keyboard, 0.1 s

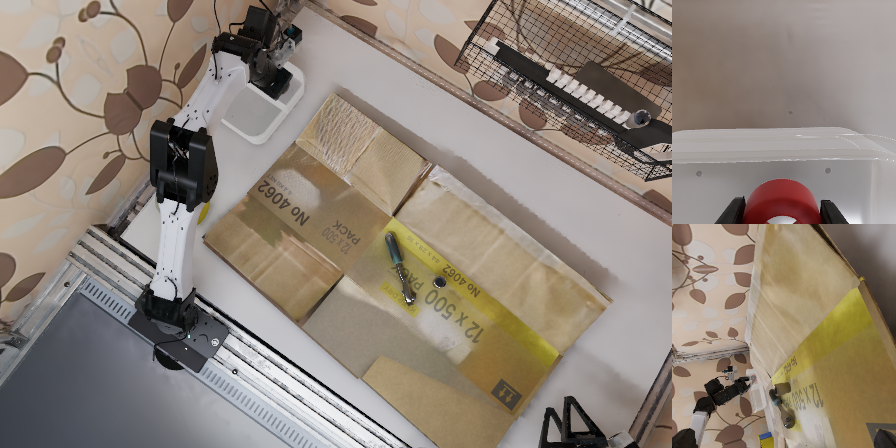R 397 935 -144, -3 35 94, 1 94 -35, 92. L -139 1033 547, 20 95 24, 79 -1 -61, 35. Camera 1065, -1 98 21, 100 1 0

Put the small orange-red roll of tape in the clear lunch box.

L> x4
